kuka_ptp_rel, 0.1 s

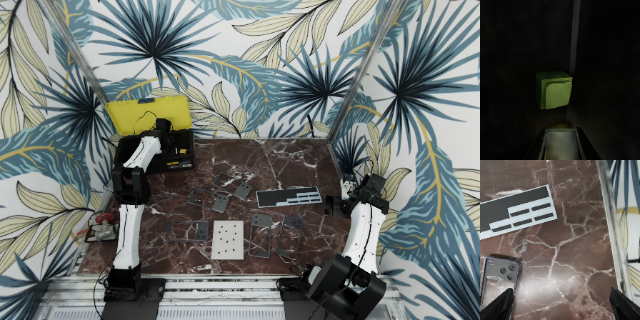R joints -36 68 57 -56 -10 -23, 235 -433 154, 41 -8 -91, -18 -98 1, 93. L joints -3 148 137 -52 -5 -103, 607 287 52, 45 6 -89, 88 17 45, 30. Camera -110 -61 878, 62 -1 -78, -1 -100 0

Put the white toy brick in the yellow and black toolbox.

L: PTP_REL {A1 0.00, A2 0.19, A3 0.47, A4 -0.27, A5 0.00, A6 0.01}
L: GRIP(19.6)
